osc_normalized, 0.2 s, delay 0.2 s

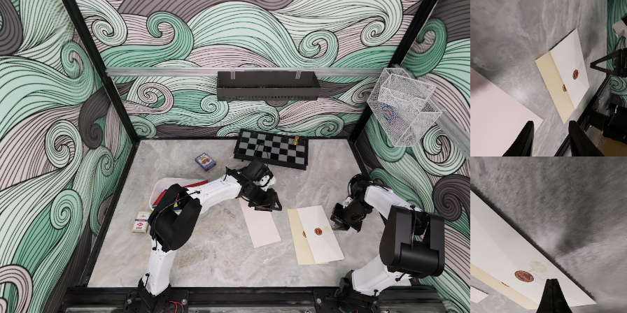R 238 -329 36, -3 21 -98, -54 -83 -16, 0. L 290 -98 92, -10 -68 -72, -30 -67 68, 39. Camera -128 53 884, 65 0 -76, -1 -100 0

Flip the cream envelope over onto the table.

[0.000, 0.000, 0.000, 0.000, 0.000, 0.000, 1.00, -0.007, -0.075, -0.041, -0.046, 0.046, 0.036, 0.15]
